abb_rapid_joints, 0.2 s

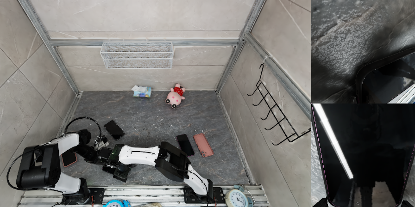R joints 75 126 97 -62 0 3, 115 99 25, 0 0 -100, 95 -32 0, 72. L joints 5 86 38 -56 30 28, 162 238 20, -19 -51 -84, -26 -80 54, 13. Camera -117 -57 888, 64 -1 -77, -1 -100 0
T_ROB_R: MoveAbsJ [74.7,126.2,97.5,-61.7,0.3,2.7], vmax, fine, tool0;
T_ROB_R: g_MoveTo 72.4;
T_ROB_L: MoveAbsJ [5.3,86.5,37.8,-56.4,29.6,28.0], vmax, fine, tool0;
T_ROB_L: g_MoveTo 13.0;

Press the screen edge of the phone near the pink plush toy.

T_ROB_R: MoveAbsJ [74.8,127.0,97.2,-62.2,0.4,2.8], vmax, fine, tool0;
T_ROB_R: g_MoveTo 71.7;
T_ROB_L: MoveAbsJ [5.8,85.6,38.3,-57.1,29.4,27.3], vmax, fine, tool0;
T_ROB_L: g_MoveTo 13.2;
